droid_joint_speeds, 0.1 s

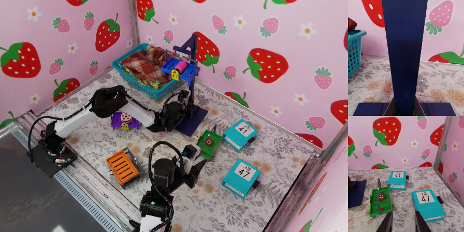R joints 28 24 20 -7 33 6, 252 -274 228, 98 -9 -17, -10 -100 0, 29. L joints -39 151 97 45 -46 -6, 571 14 61, 98 15 -11, 15 -99 0, 18. Camera -173 -534 1025, 49 43 -76, 65 -76 -1

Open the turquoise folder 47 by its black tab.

[0.00, 0.00, 0.00, 0.00, 0.00, 0.00, 0.68, -0.01, -0.08, -0.19, 0.14, 0.15, 0.04, 1.00]
